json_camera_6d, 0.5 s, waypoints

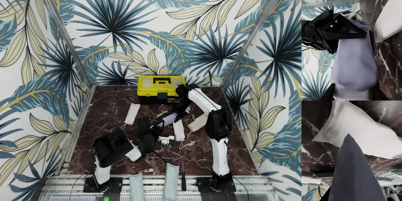R 149 120 902, -39 75 53, 52 65 -55, 38. L 67 143 850, 48 -65 59, -11 62 78, 52. Camera 881, 1 -62 -78
{"right": {"position": [0.149, 0.120, 0.902], "rotation": [0.758, -0.067, 0.649, 0.525, 0.653, -0.546], "gripper": 0.038}, "left": {"position": [0.067, 0.143, 0.850], "rotation": [0.868, 0.444, -0.225, -0.115, 0.619, 0.777], "gripper": 0.052}}

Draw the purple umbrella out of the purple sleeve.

{"right": {"position": [0.149, 0.120, 0.902], "rotation": [0.758, -0.068, 0.649, 0.524, 0.656, -0.543], "gripper": 0.094}, "left": {"position": [0.067, 0.143, 0.850], "rotation": [0.867, 0.446, -0.224, -0.118, 0.620, 0.776], "gripper": 0.011}}
